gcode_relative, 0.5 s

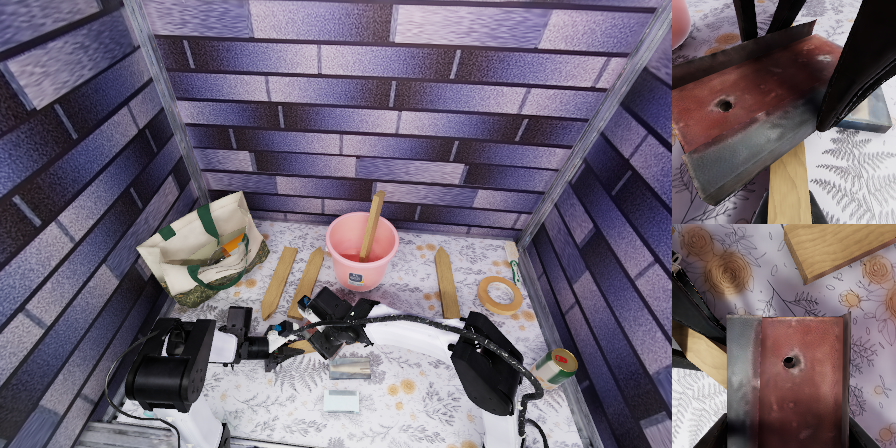R 269 77 66, 28 33 -90, 77 -64 0, 62. L 258 145 25, 18 -88 -44, -98 -20 0, 18. Camera -115 51 885, 70 -1 -71, -1 -100 1

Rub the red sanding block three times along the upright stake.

T1 G91 G1 X11.5 Y-65.4 Z0.0 A-0.6 B0.4 C0.8 S42.6
T2 G91 G1 X0.0 Y0.0 Z0.0 A0.0 B0.0 C0.0 S0.0
